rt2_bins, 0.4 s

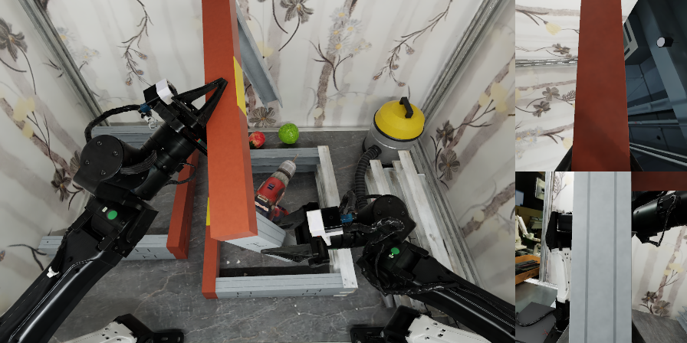R 121 2 389, -14 98 15, 97 11 21, 33. L 284 65 562, 61 -69 39, -22 32 92, 32. Camera -81 20 876, 57 -1 -82, -2 -100 -1

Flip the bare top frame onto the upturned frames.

0 130 124 119 122 137 130 40 129 128 128 130 126 130 255
